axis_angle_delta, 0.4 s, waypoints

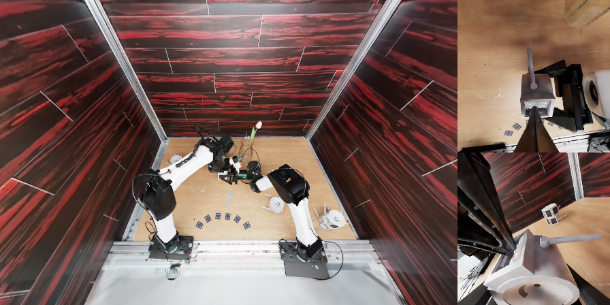R 339 88 102, 1 100 -3, 88 -2 -48, 72. L 331 90 155, 20 -8 -98, 0 -100 8, 0. Camera -58 26 795, 63 4 -78, 5 -100 -1

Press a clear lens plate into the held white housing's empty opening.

right position: 0.0 0.1 0.3; rotation: 0.78 -0.24 0.57 0.7; gripper: 3.1
left position: 0.6 0.0 -3.5; rotation: -0.81 0.52 -0.27 4.6
